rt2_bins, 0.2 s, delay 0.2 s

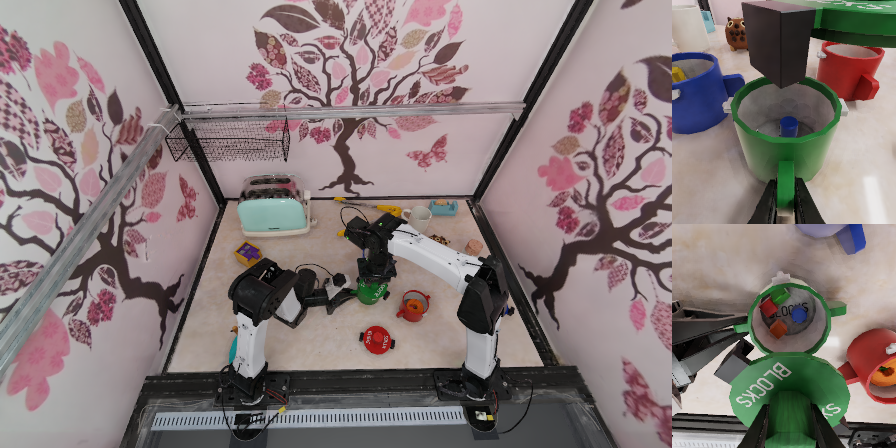R 250 -45 145, -3 0 -100, 6 -100 0, 28. L 268 19 32, 22 -93 -30, -97 -23 0, 10. Camera -139 68 879, 65 0 -76, -2 -100 -1

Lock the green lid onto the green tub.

0 128 128 128 128 128 128 255 128 128 128 128 128 128 255
